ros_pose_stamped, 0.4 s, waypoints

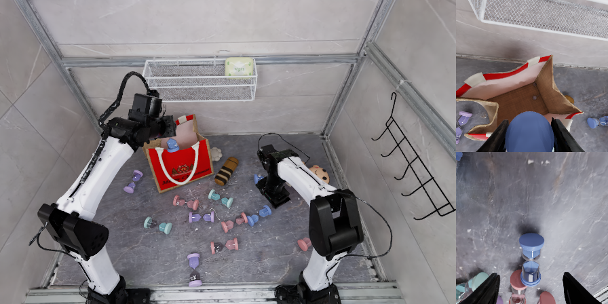R 306 -212 106, -1 0 -100, -85 -53 1, 67. L 477 154 334, 75 -12 -65, -1 -99 16, 43. Camera -110 -51 897, 64 -1 -77, -2 -100 -1
right_pose: {position: {x: 0.3059, y: -0.2123, z: 0.1056}, orientation: {x: 0.876, y: -0.483, z: -0.006, w: 0.003}}
right_gripper: {position: 0.0670}
left_pose: {position: {x: 0.4766, y: 0.1539, z: 0.3338}, orientation: {x: 0.908, y: 0.028, z: 0.412, w: 0.076}}
left_gripper: {position: 0.0432}

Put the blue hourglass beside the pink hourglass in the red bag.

right_pose: {position: {x: 0.3058, y: -0.2121, z: 0.1056}, orientation: {x: 0.876, y: -0.483, z: -0.006, w: 0.002}}
right_gripper: {position: 0.0662}
left_pose: {position: {x: 0.4905, y: 0.1583, z: 0.3620}, orientation: {x: 0.882, y: 0.064, z: 0.457, w: 0.093}}
left_gripper: {position: 0.0000}
